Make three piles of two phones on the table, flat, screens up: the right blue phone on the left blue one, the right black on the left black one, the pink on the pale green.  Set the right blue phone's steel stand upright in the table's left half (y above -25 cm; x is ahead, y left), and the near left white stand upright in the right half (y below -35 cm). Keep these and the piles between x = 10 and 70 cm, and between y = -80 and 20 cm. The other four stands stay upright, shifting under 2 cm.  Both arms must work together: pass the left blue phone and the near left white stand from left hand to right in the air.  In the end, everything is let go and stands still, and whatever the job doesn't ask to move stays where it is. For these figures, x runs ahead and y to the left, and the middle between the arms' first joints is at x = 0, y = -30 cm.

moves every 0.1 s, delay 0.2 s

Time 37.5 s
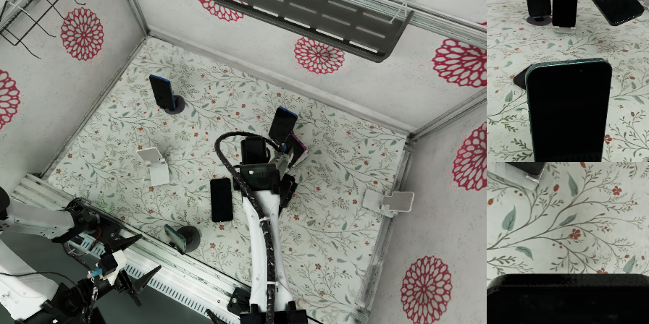C572 R521675287538591513584471455071 L439672244576531557561494421092

R452505504495487512490
R451507504494486512490
R451508503494486513490
R453508503494486512490
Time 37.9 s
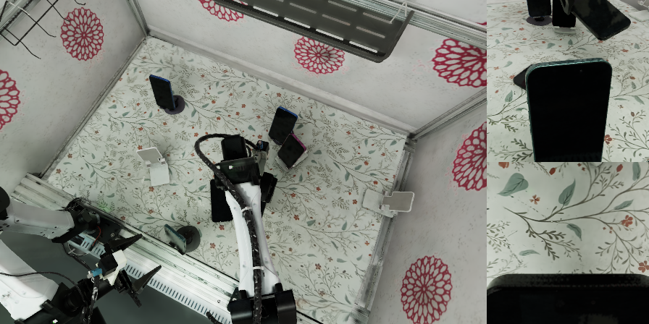C572 R508680289529595511592476469071 L439672244576531557561494421092

R453510502494486513490
R453512504494485513490
R456512504495486513490
R459515505495486513490
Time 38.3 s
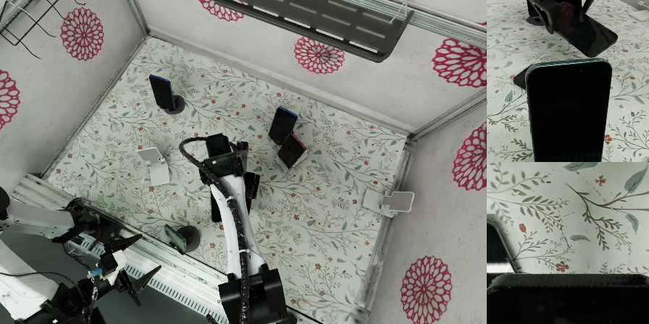C572 R497686289521598507596481482071 L439672244576531557561494421092

R464515504496487513490
R467514504496488512490
R471511504497490511490
R477504502498493509490
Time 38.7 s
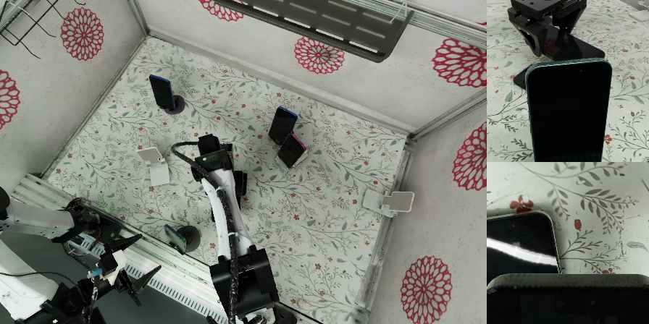C572 R488695290511599502599489497071 L439672244576531557561494421092

R481503501499494508490
R484502500500496507490
R486504499499496507490
R488507497498497506490
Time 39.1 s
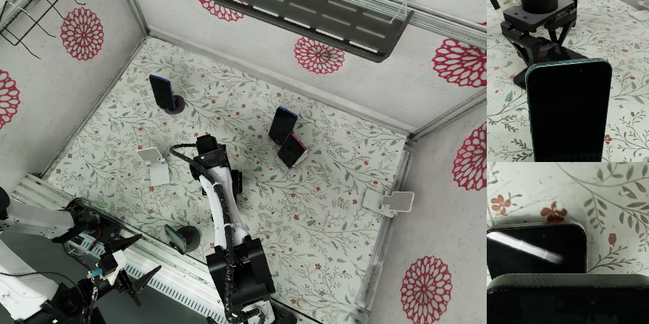C572 R484698292507600501600493503071 L439672244576531557561494421092

R489507496497497506490
R489507496497497505490
R489505496497497505490
R490505495498498505490
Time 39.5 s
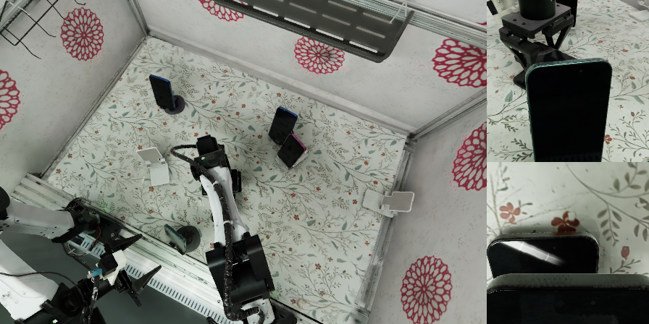C572 R484701292506600501600494506071 L439672244576531557561494421092

R491502495498499505490
R491499495498499505490
R491496496498499505490
R491496496498499504490
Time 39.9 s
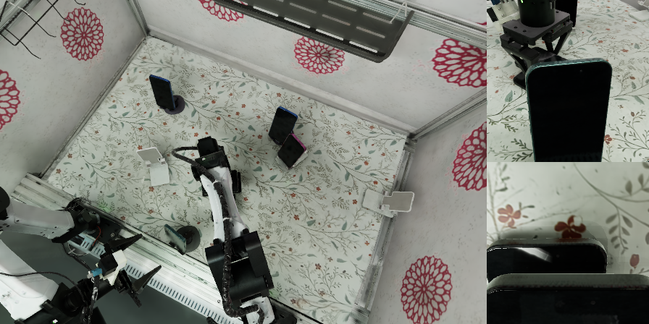C572 R483704292505600500600495508071 L439672244576531557561494421092

R491496495498500504490
R491496495498500504490
R493496496498500504490
R494496497
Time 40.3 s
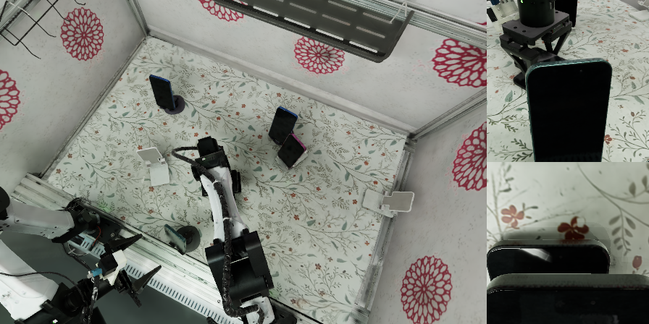C572 R483704292503600500600497508071 L439672244576531557561494421092

R496496498
R498496499
R498496501
R499496502
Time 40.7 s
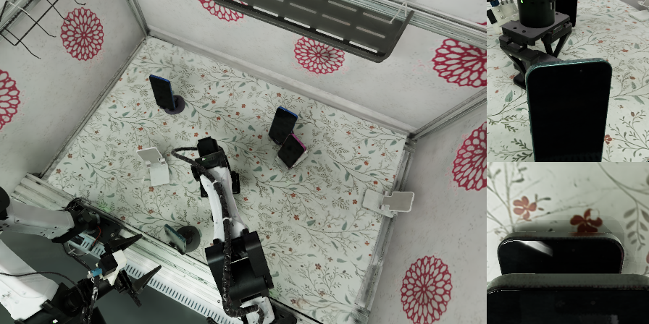C572 R481704290501600498600499508071 L439672244576531557561494421092

R500497502
R500498502
R500498501
R500498501
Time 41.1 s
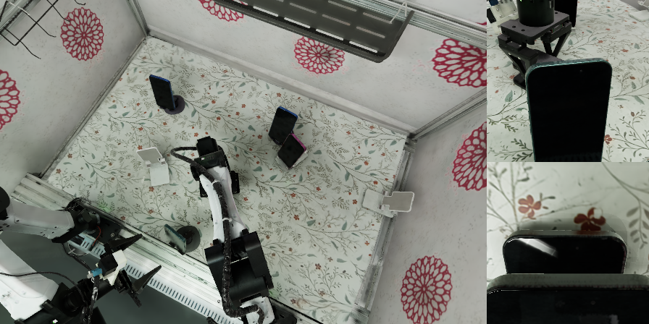C572 R481703291501600498600499508071 L439672244576531557561494421092

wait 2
R500503500
R500507500
R500511500
R500514499
R500515498
R501516497
R501517498
R502519497
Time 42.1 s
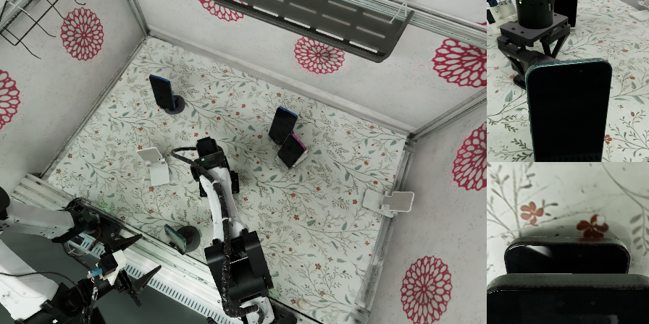C572 R481704291500600500600500509071 L439672244576531557561494421092

R502520496
R502521496
R502519496
R502516496
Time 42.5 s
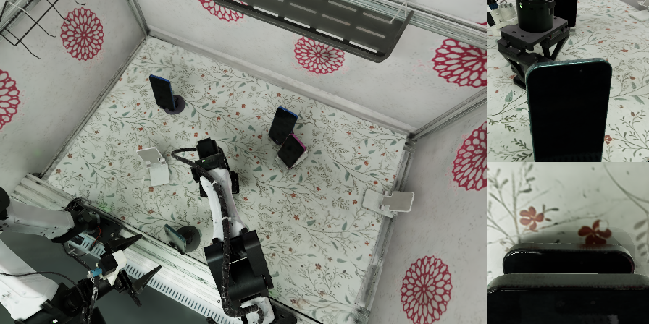C572 R481706291500600500600500509071 L439672244576531557561494421092

R501514497
R501513497
R502513496
R502512496
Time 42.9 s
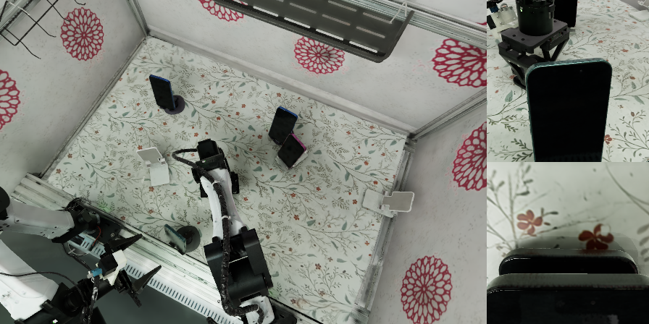C572 R481707291500600500600500509071 L439672244576531557561494421092

R502511496
R501507497
R500503499
hold
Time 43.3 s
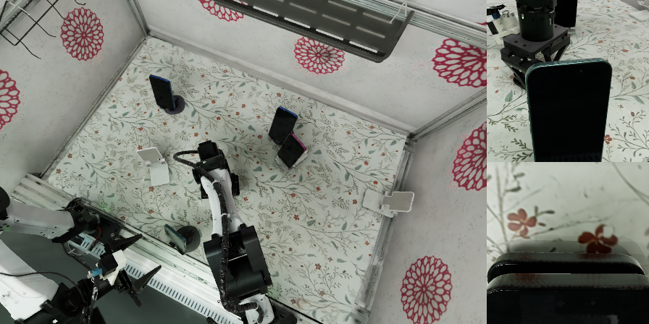C572 R481710290501600498600500508071 L439672244576531557561494421092

hold
R500500499500500500522
R500500499500500500522
R500499500500500500517
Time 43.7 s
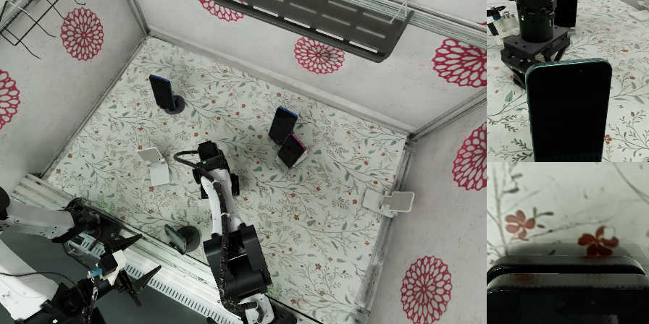C572 R481710291501600499600500508075 L439672244576531557561494421092

hold
R500488501
R500478501
R500465501
R499454503
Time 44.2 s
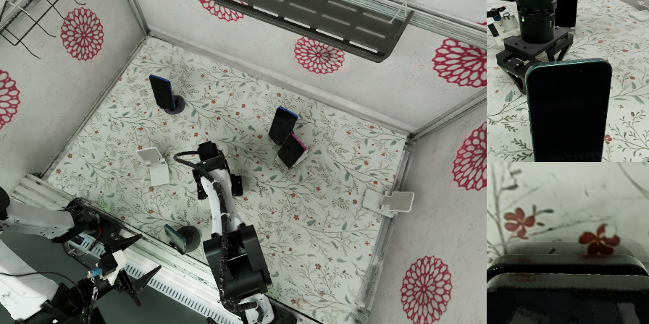C572 R481710290501600497600499508092 L439672244576531557561494421092

R507448502507497502500 L506503502500497501500
R515445499511494503500 L511506504501494501500
R529452496516490504500 L517508505501490502500
R540464497518488504500 L520509505500487502500
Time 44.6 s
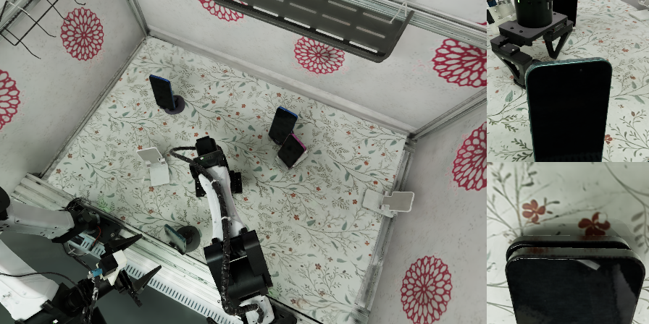C572 R481700291500600501599500510092 L440673244575531558563496422092

R537479500516489503500 L517506503499489501500
R535485507517487503500 L515506508500488502500
R531486511519486503500 L513506513501487502500
R530485510519486504500 L514506515502486503500
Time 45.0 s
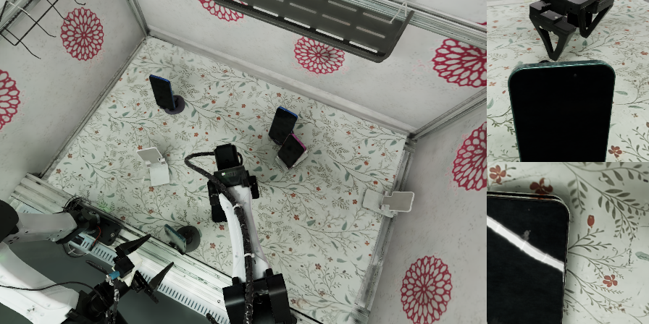C572 R494693287497599513599501516092 L446676245567531567571498430092

R522483512517489503500 L509505512502489503500
R516481513516490503500 L506504512501493502500
R513483512514491502500 L505503512500496501500
R513484509512492502500 L505503513
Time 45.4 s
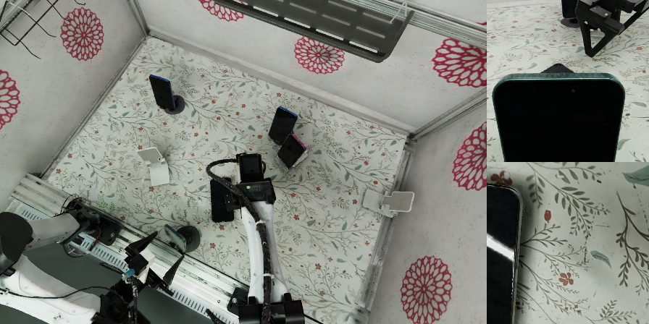C572 R503692286493597523597501524092 L450678248559530575579501438092

R514483509511494502500 L506504511
R511483509510494502500 L505503510
R508484507509495502500 L505501508
R507485507509495502500 L505498508
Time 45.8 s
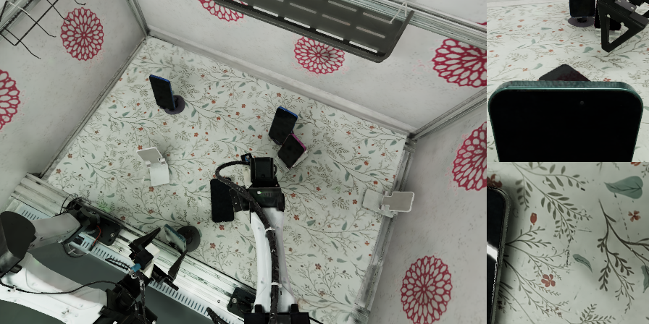C572 R507691287491596527596501529092 L452680251556531577580503440092

R508486506509495501500 L505497508
R509485506509496501500 L505496508
R506485507508496501500 L504496506
R503485507507497501500 L503495504
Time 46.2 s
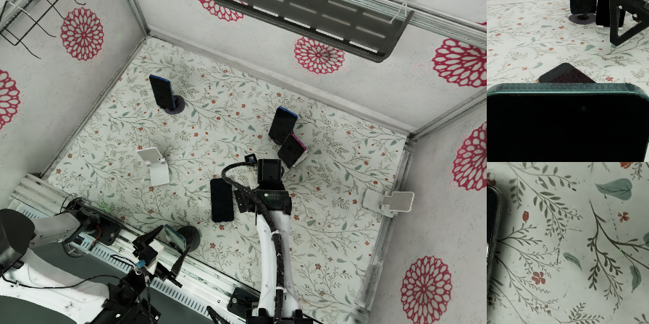C572 R510691286490595529595501531092 L453681253556532577580503440092

R501486507507497501500 L501495504
R500486507507498501500 L501494504
R501487507507498501500 L500494504
R501487507507499501500 L500494504
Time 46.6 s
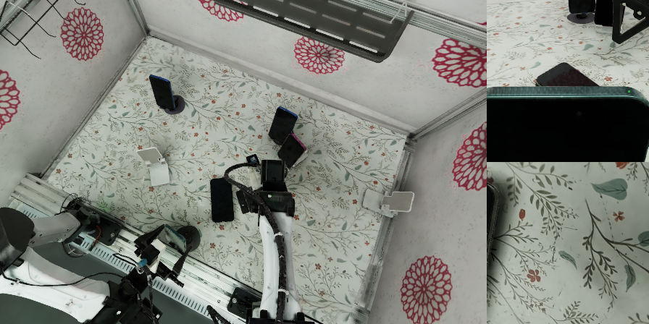C572 R511691286489595530595501532092 L453682253556532576580503440092

R501489506506499501500 L500495504
R500493504503499500500 L500496503
R500498502 L501498501
hold
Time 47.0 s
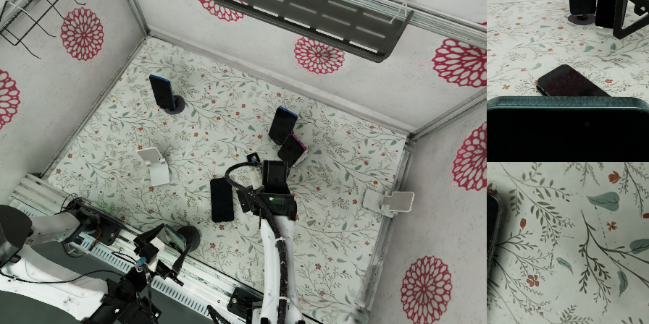C572 R511687288488593535594500534092 L453681254556532576580502440092

hold
hold
hold
hold
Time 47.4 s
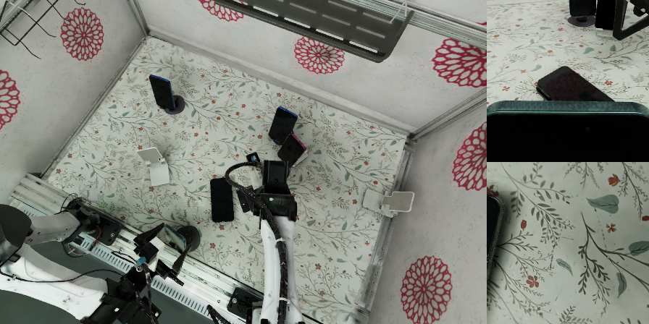C572 R511687288488593535594500534092 L453680254556532576580501440092

hold
L500500500500500500463
L500500500500500500463
L500500500500500501480
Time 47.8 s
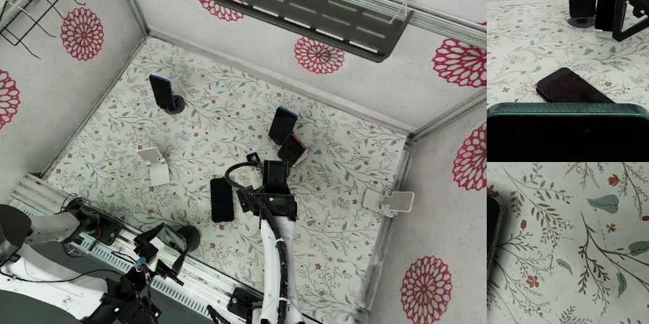C572 R511687288488593535594500534092 L453680254557531576580501440084

L500500500500500501485
L500500500500500501485
L500500500499500500485
hold
hold
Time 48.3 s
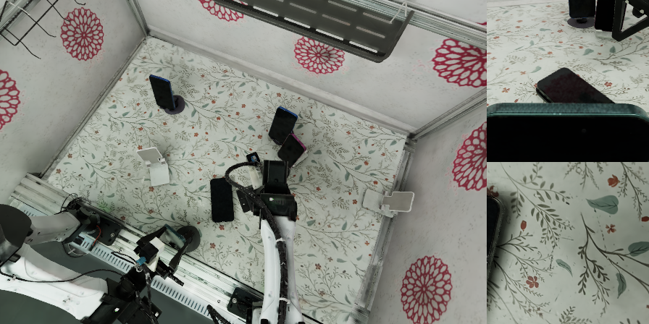C572 R511687288488593535594499534092 L454680254557531576580502440071

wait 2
L499495501499500498490
L499489501499500496490
L499480502498500493490
L498472503498500491490
L498461505497500489490
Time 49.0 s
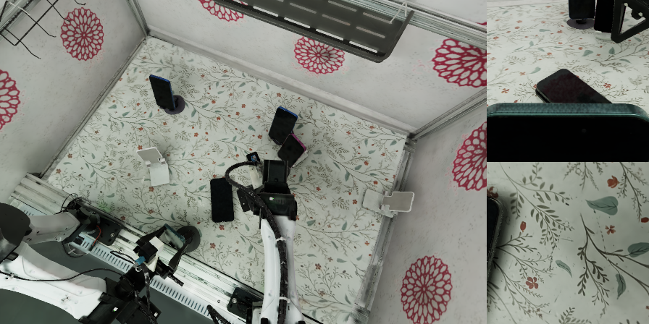C572 R511687288488593535594499534092 L454679254557531576580500440071

L498452506498500487490
L501447515494501496490
L504444522491502505490
L508456531488503511490
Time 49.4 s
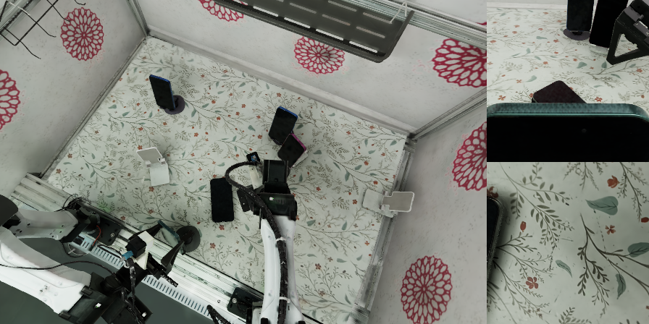C572 R511687288488593535594499534092 L452668256560531574579488440071

L511472532486506516490
L511492520489508516490
L516504517488510516490
L521507517486511514490
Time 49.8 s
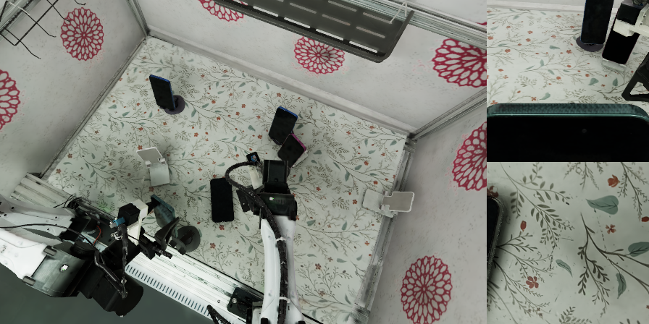C572 R511687288488593535594500534092 L452655272552546572583490446071

L522503518485510510490
L524502520485510507490
L527504518485512506490
L528506520485511506490
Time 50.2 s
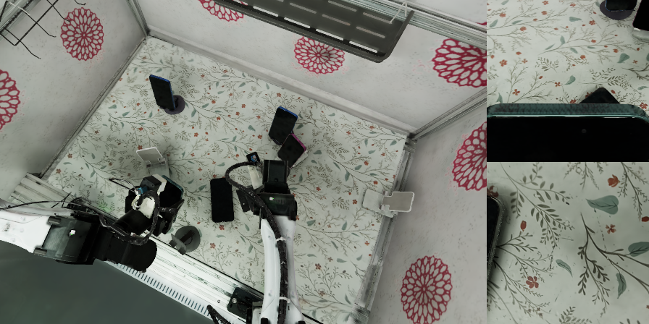C572 R511687288488593535594500534092 L453661282543563565583501444071

L530510521485512506490
L533514520485513505490
L533516521485513505490
L534516521486513504490
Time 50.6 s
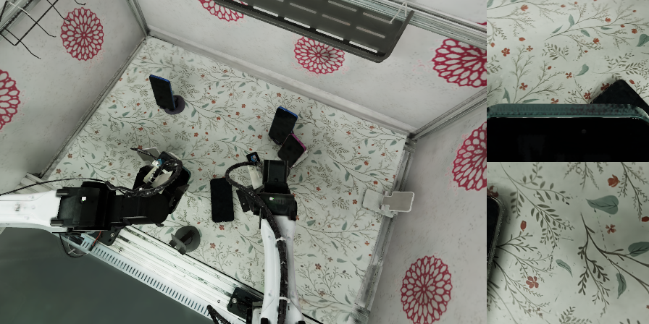C572 R511687288488593535594500534092 L454665292536575555581504442071

L535516522486513503490
L533517523487513503490
L532518524487513503490
L530520524487513504490
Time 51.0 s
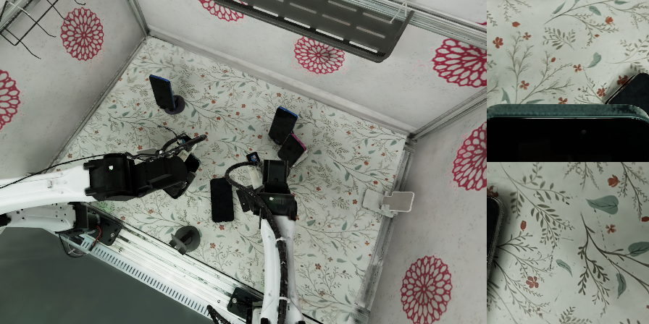C572 R511687288488593535594500534092 L458674302527586542578506437071

L528520523487512505490
L525523522487512506490
L522525523487512506490
L519524520487511506490
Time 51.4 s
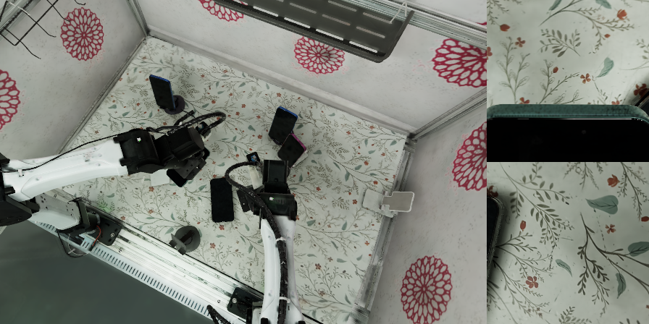C572 R511687288488593535594499534092 L462683313519594528572507431071

L517527519487511507490
L516529519486511508490
L514528515487510507490
L510532511486509507490
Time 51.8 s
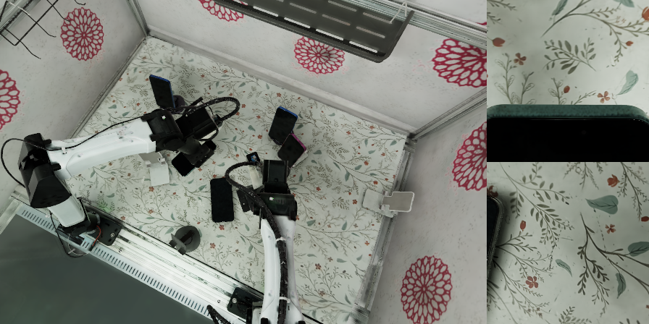C572 R511687288488593535594499534092 L465692322509598517565507425071

L507532505487508507490
L508530502487507506490
L508527501489506505490
L507517498491504502490
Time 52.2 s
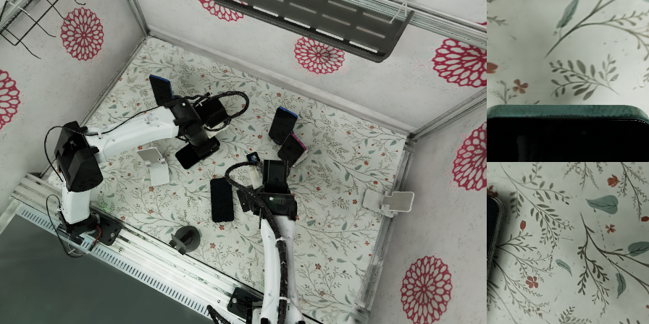C572 R511687288488593535594499534092 L465700327500600508560506420071

L506514496493502500490
L506513494495501498490
L508514495496501498490
L508517495496500498490
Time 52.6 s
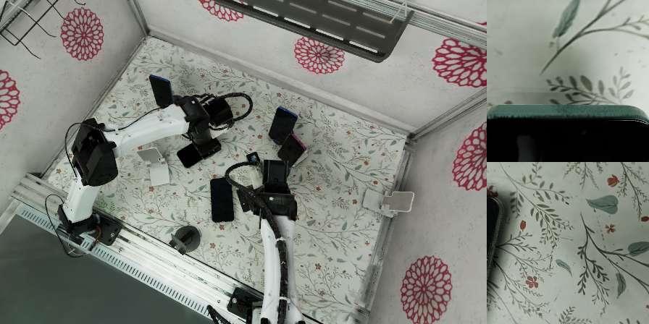C572 R511687288488593535594499534092 L465705328495600503557505418071

L507520494496500498490
L506522494495500498490
L506523494495500498490
L508521495496500498490
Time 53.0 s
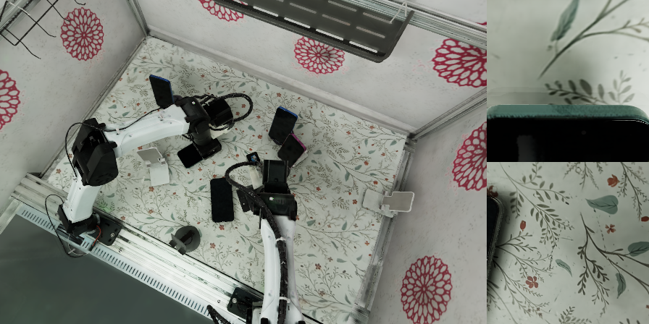C572 R511687288488593535594499534092 L466707328496600503556505418071

L508518495496499498490
L507515495496499498490
L506513494496499498490
L506512494496499498490
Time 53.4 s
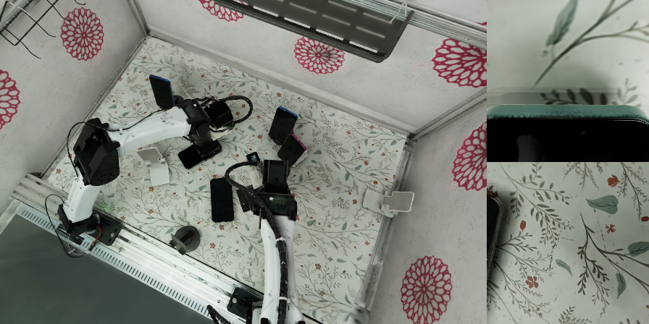C572 R511687288488593535594499534092 L466709328496600503556505417071

L506512494496499498490
L506511494496499498490
L505510494496499499490
L504508495497500499490
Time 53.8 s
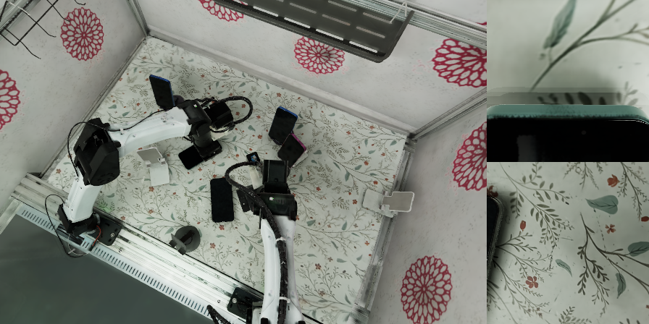C572 R511687288488593535594499534092 L466711328497600502556503417071

L503504497
L502500498
L502498499
L500498499
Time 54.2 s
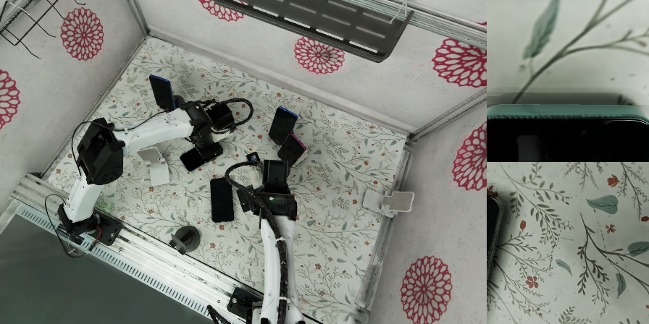C572 R511687288488593535594499534092 L467713327497600499556501417071

hold
L500499500500500500522
L500500500500500500522
L500500500500500500517
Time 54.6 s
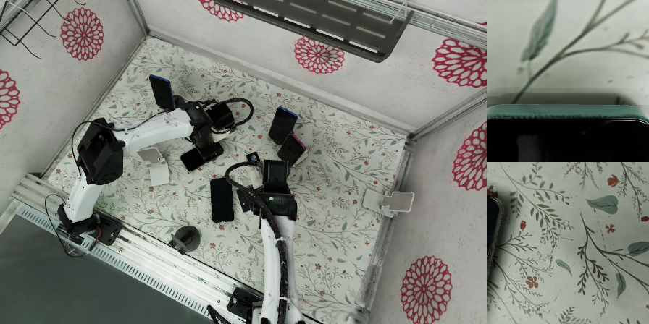C572 R511687288488593535594499534092 L467713327497600499556501417075

hold
L500490500
L500479501
L500467501
L502456502
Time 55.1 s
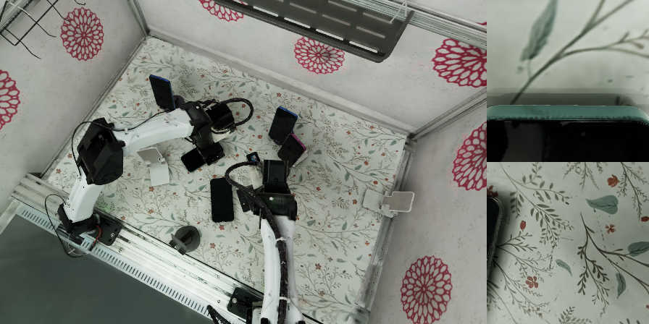C572 R511687288488593535594499534092 L466713327496600498556501417092

L498450503505497496500
L493447504508493494500
L484444509513489491500
L478444516518487489500
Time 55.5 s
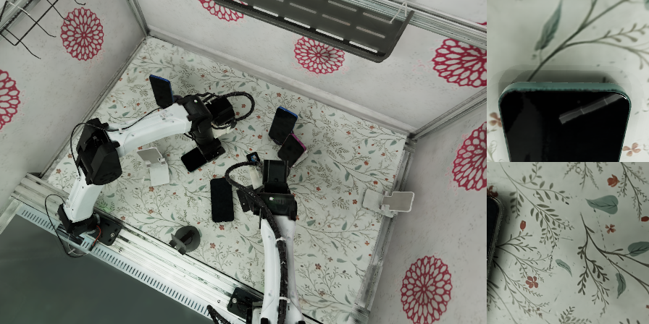C572 R511687288488593535594499534092 L468705328498600500557501418092

L473450525521485488500
L472456533523483487500
L472460537524483486500
L473462538525483486500
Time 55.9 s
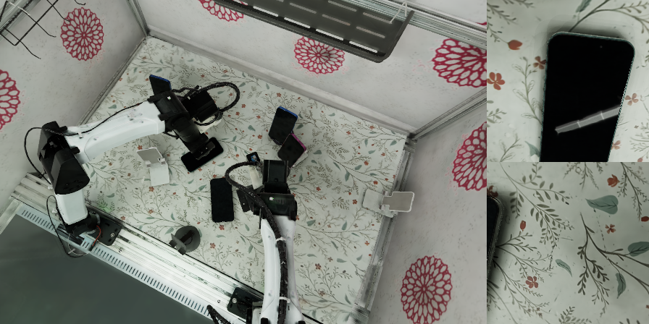C572 R511687288488593535594499534092 L458690329507599513568505427092

L473462539525483485500
L474460541526483485500
L483466534522487488500
L483466534522488488500
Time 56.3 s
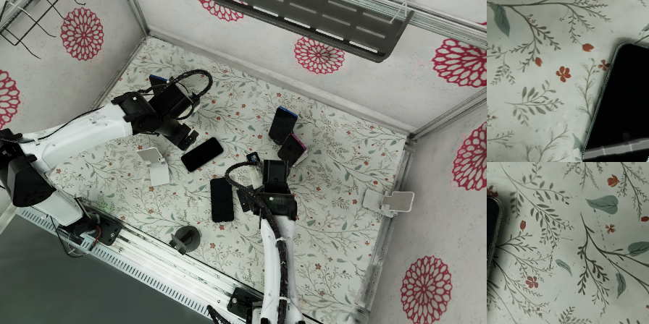C572 R511687288488593535594499534092 L449684335513595529578508438092

L480465534522488488500
L481469530519489490500
L478463533521488489500
L480461533521488488500
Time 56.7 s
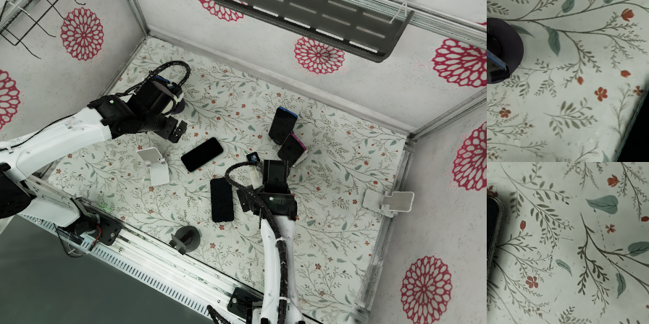C572 R511687288488593535594499534092 L440679342516588545586509450092

L477463530520489489500
L471456534521487489500
L467450537523487488500
L475456531520490491500
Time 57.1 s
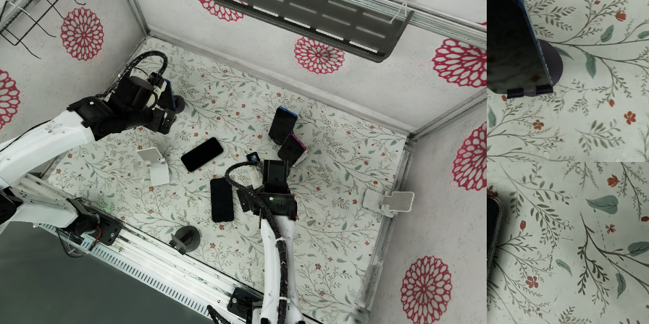C572 R511687288488593535594499534092 L433673348518581556591507460092

L487465523516494494500
L498475515512497496500
L500481511509499497500
L500482510509499498500
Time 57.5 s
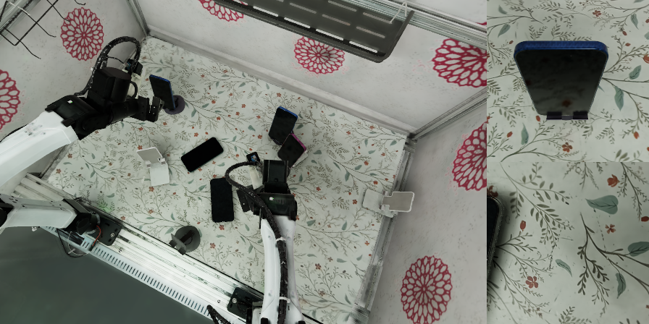C572 R511687288488593535594499534092 L427667354518574565595505469092

L501482509509499498500
L501484508508499498500
L500486506506499499500
L499491503504500499500
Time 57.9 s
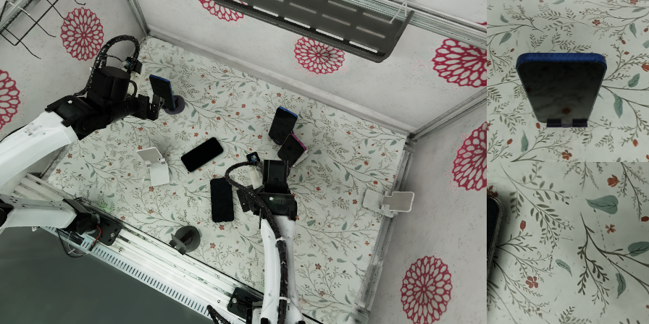C572 R511687288488593535594499534092 L427665355518571568595505470092

L500496501
hold
hold
L500502499
